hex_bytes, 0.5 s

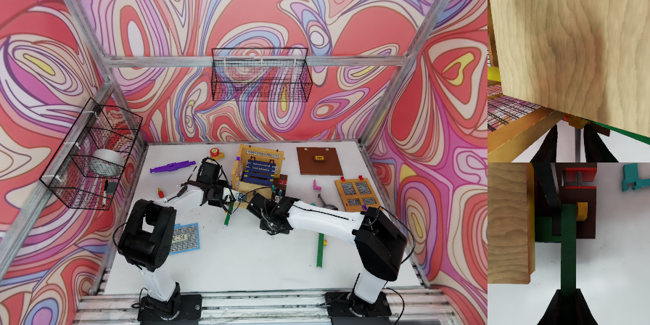R 110 827 380, 7 92 38, 98 1 -21, 14. L -72 831 508, 37 82 44, -18 52 -83, 24. Camera 905, 0 77 63, 100 1 0

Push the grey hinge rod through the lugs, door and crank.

800800800800800800FFF8068107187DB8097F6B83
